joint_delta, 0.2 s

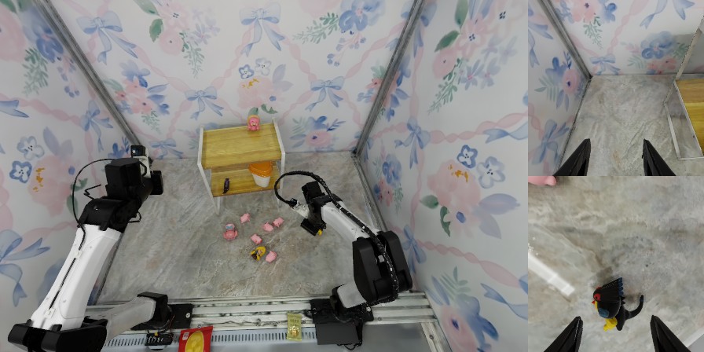R joints 14 86 55 -45 7 -38, 300 -254 71, 25 -6 -97, 74 -63 23, 60. L joints -10 67 78 -41 -19 0, 357 302 349, 86 18 -49, 11 -98 -16, 50. Camera -100 -71 892, 62 1 -78, -3 -100 -3

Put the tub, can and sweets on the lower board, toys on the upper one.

R508513516456506480499 L540453468494531498501
